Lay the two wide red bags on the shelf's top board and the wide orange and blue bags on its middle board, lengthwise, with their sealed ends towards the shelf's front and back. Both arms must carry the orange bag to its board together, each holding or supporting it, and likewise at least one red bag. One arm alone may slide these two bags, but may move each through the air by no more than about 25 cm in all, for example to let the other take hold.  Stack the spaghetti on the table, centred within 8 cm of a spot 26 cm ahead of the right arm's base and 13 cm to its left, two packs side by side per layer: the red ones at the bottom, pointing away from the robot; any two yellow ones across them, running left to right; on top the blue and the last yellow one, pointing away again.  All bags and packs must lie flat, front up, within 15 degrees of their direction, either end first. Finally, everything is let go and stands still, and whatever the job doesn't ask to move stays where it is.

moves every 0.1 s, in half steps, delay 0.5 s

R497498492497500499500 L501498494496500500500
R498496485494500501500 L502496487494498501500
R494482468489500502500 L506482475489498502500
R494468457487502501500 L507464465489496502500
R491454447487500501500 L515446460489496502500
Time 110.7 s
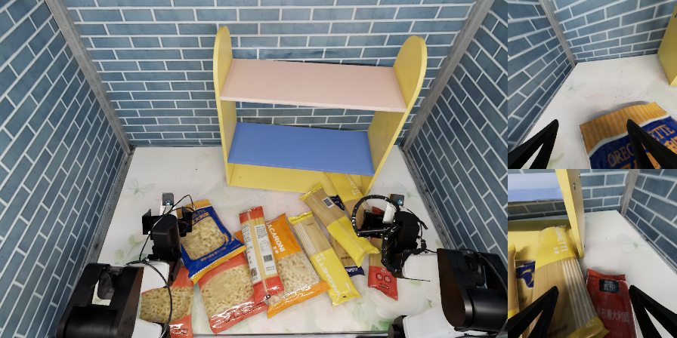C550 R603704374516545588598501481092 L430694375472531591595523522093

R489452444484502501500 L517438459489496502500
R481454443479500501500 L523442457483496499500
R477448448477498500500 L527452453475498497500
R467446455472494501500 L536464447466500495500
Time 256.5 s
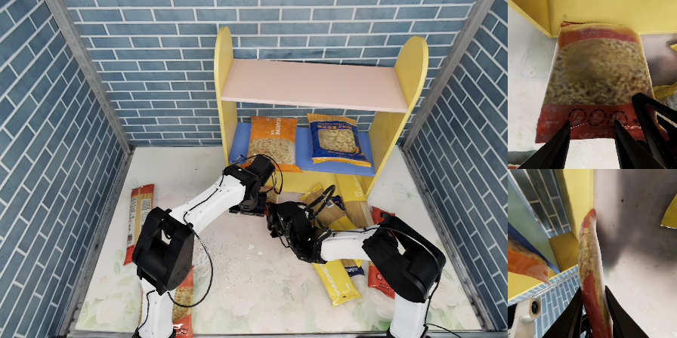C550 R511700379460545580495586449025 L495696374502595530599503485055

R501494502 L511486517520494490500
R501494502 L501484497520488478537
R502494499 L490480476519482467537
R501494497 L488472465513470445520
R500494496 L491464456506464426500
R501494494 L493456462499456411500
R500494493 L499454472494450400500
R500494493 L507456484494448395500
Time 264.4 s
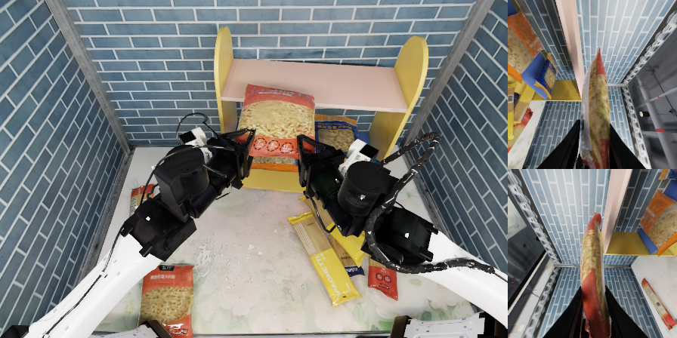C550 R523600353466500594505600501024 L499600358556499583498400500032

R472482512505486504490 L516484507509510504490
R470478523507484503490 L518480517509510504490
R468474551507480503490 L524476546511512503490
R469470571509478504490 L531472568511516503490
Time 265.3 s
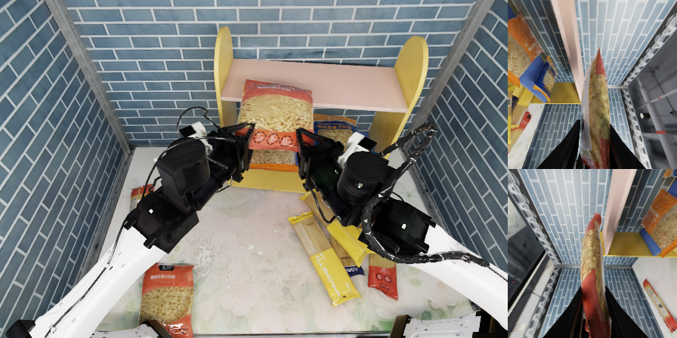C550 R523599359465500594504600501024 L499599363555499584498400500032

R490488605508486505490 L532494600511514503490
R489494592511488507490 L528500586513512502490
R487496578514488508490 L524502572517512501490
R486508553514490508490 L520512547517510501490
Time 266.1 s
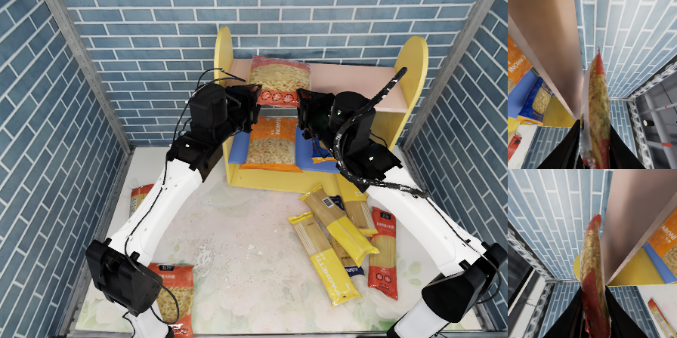C550 R528604397466505594504600496024 L504605402555503584498400505032

R483510499506492506490 L515516493507512503490
R483508496501492506490 L514512492504512502490
R483506496500492504490 L515510491502512503490
R484504493500490504490 L514510489499512503490
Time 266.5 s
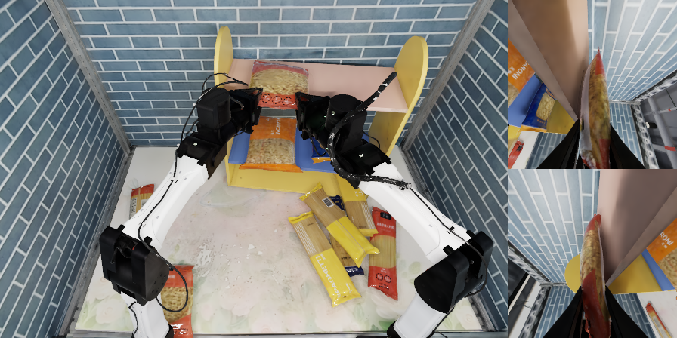C550 R529611404465505594504600496024 L504611408554503584499400505032

R484504493500490504490 L514510489499512503490
R482504494500490504490 L514510489499512503490
R484504493499492506490 L514510489499512503490
R484504493498490504490 L514510489499512503490
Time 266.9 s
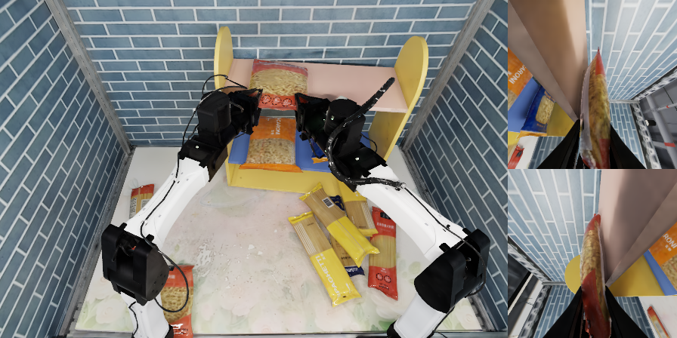C550 R529612404465502594504600499024 L504612409554500584499400501032

R484504493499490503490 L514510489499512503490
R484504493499490503490 L514510489499512503490
R484502493499492503490 L514508489499512503490
R484502493499492503490 L514508489499510503490
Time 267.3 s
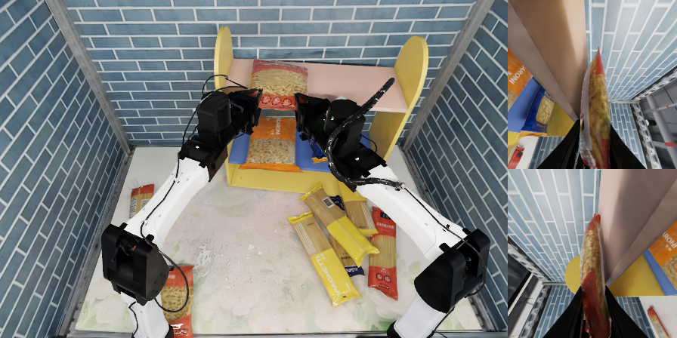C550 R529612405465502594503600499024 L504612409554500584499400501032

R484502493499492503490 L514508489499510503490
R484502493499492503490 L514508489499510503490
R484502493499492503490 L514508489498508504490
R484502493498492504490 L514508489498508504490
R484502493498492504490 L514508489498508504490
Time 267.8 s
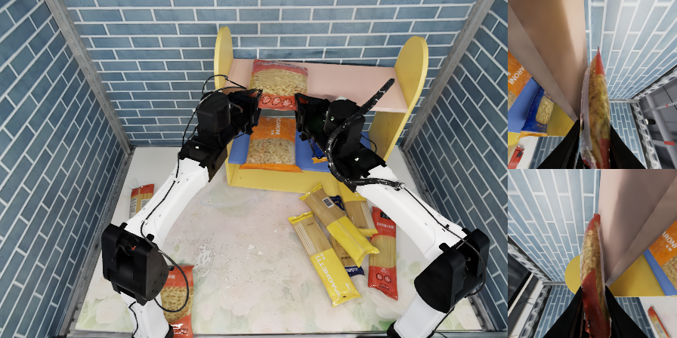C550 R529612405465501594503600500024 L504613409555500584499400500032

R484502493499492503540 L514508489498508504540
R484502493499492503540 L514508489498508504540
R485502495499492503540 L509508492497506502540
R497504499499498498531 L469502519498484501523
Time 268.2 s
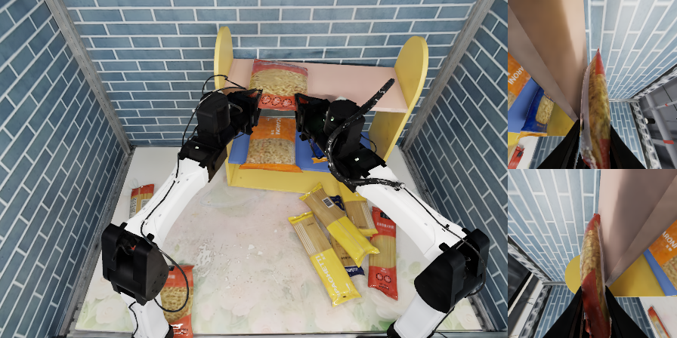C550 R529612405465501594503600500024 L504613409555499583499400500032

R507506503499504498525 L445500536498474501518
R509506504498506497511 L445498536500472500508
R509506504498506497500 L455496530500474500500
R508504505 L470494521502478499500
R507504503 L481492514502484499500
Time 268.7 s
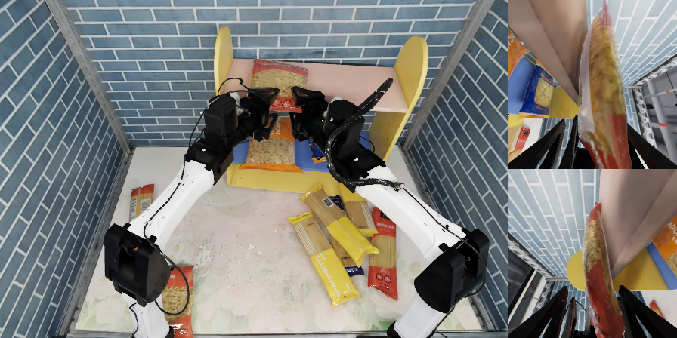C550 R526612403460500592500600500074 L514614402569500573500400501079

R507504503 L485492509502488499500
R504504502 L492492505502492499500
R503502501 L496494500
L499494498
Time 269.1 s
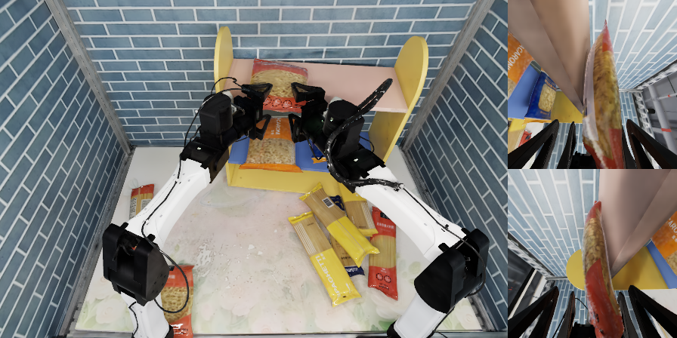C550 R525612403460501591500600500091 L510615405565502576501400502091

L502494496
L503496498
R501496494501504502500 L499496491
R504494488501508502500 L495496484
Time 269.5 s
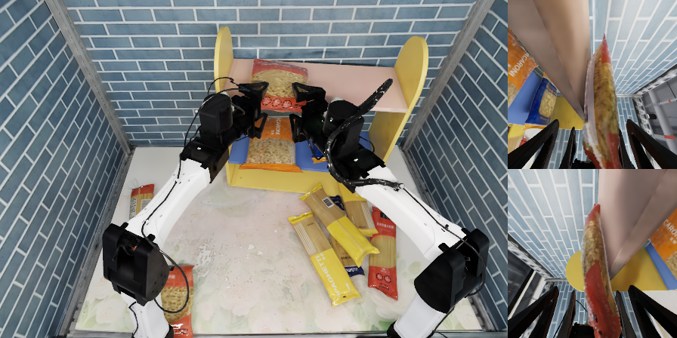C550 R526613404461501592501600499091 L508615407560502580501400502091

R508494467501518502500 L480498463
R511496446501528502500 L467502447500504500500
R510492418501534502500 L445510438501502506500
R512480401502536503500 L429510436506500513500
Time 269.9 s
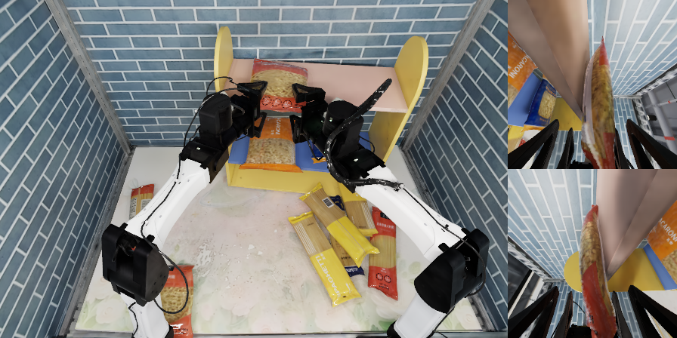C550 R526613404462502592502600498091 L507614407559501581500400501091

R513478407503534498500 L409540455509496537473
R514486423502530492500 L398572476509492560473
R514506458499528461500 L382614503505492588485
R511524479496526429500 L371648516500492606500
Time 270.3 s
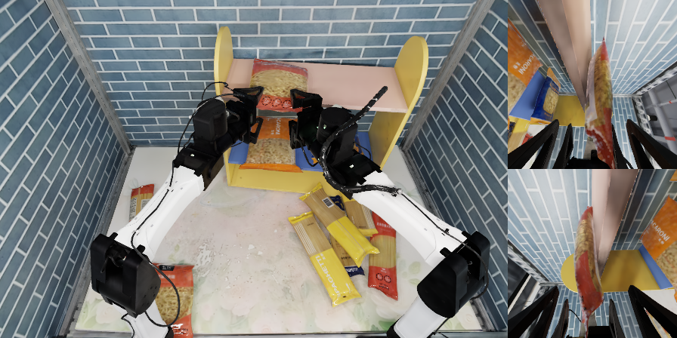C550 R525616399469505595503600496091 L503615401559503581501400503091

R505522497496528392500 L364662512494496612500
R497510507498530367500 L362662498487502612500
R486508511496530354500 L363652477482510608500
R481516512494530346500 L364640462480518604500
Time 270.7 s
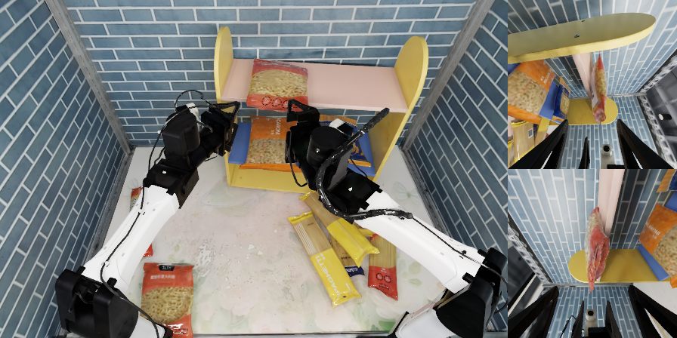C550 R522611384480502598505600499091 L486616393553507585518402497065

R479518511492530350500 L368640443472526600500
R477510512493528356500 L372640431467532595500
R477508512496524383500 L381640411462540590500
R477506509499520407500 L387638398456546584500
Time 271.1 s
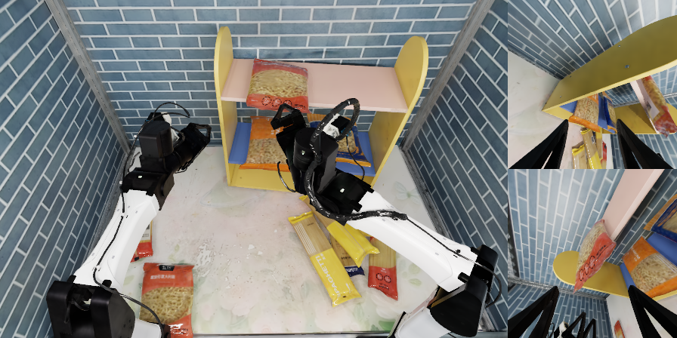C550 R521611383494507600549587497091 L462636395535532588565424502065

R485502507500514439500 L399632379452554574500
R490498504502510461500 L411628367448560568500
R497492502503506482500 L430624348446568557500
R497490502503504493500 L444618337442574547500
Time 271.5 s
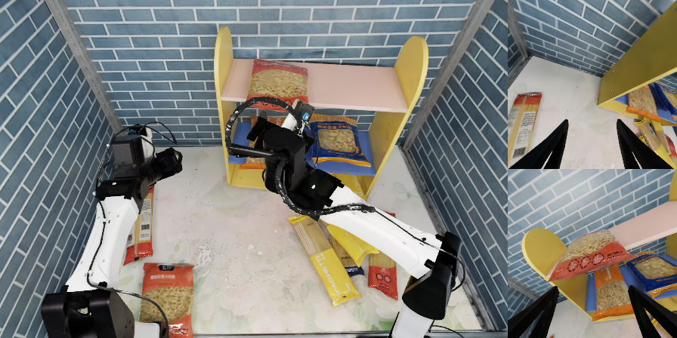C550 R515613385511506599593533488091 L437654388517555582593465505065

R494496501 L465608326444584535500
R492500503 L483602317444590523500
R490502504 L511592309449596508500
R489502502 L532580306453600496500
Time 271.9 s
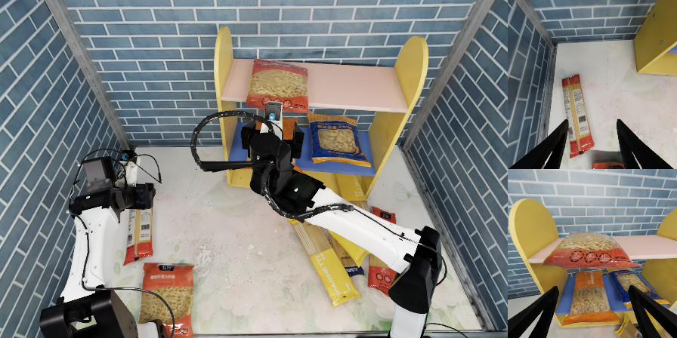C550 R513615386518503598598499482091 L417670371504575566599503490065

R491502501 L549564321462590484500
R494502501 L561550340468578475500
L562538379478558472500
L560528411484542470500
